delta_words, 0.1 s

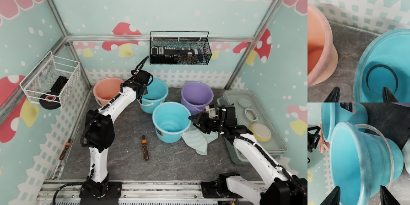R 226 652 422, -66 53 52, 55 82 -14, 52. L -90 640 638, -16 68 71, 96 -5 27, 52. Camera 848, 2 77 64, 100 -2 0

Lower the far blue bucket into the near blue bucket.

R left 7 down 16 away 6 tipnear 1 cw 1 close 1 L left 3 down 22 away 7 tipnear 1 cw 1 close 1
